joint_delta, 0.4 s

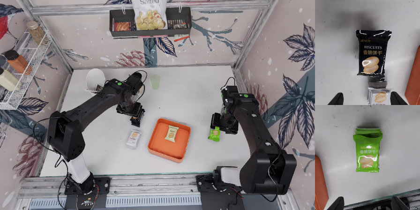R joints -4 77 64 -77 1 15, 211 -317 133, -1 0 -100, -31 -95 0, 60. L joints -34 107 91 -68 -2 -16, 316 103 122, 10 -3 -99, -31 -95 0, 59. Camera -91 -34 866, 52 1 -85, -2 -100 -2

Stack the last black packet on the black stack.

R500500500500500500501 L492482500489503496501
